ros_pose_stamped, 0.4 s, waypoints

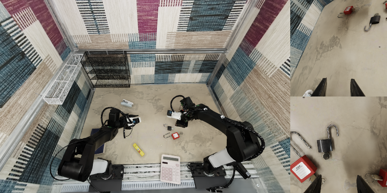R 288 -163 88, 19 29 -94, 94 -32 9, 51. L 302 122 130, 48 -77 -42, -80 -18 -57, 35. Camera -118 64 884, 63 0 -77, -3 -100 -2
right_pose: {position: {x: 0.2882, y: -0.1634, z: 0.0884}, orientation: {x: -0.797, y: -0.578, z: -0.163, w: 0.064}}
right_gripper: {position: 0.0509}
left_pose: {position: {x: 0.3022, y: 0.1216, z: 0.1301}, orientation: {x: 0.557, y: -0.633, z: 0.530, w: 0.090}}
left_gripper: {position: 0.0348}

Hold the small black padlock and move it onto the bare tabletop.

right_pose: {position: {x: 0.2667, y: -0.1511, z: 0.0840}, orientation: {x: -0.772, y: -0.618, z: -0.112, w: 0.101}}
right_gripper: {position: 0.0499}
left_pose: {position: {x: 0.2654, y: 0.0372, z: 0.1465}, orientation: {x: 0.282, y: -0.769, z: 0.564, w: 0.106}}
left_gripper: {position: 0.0336}
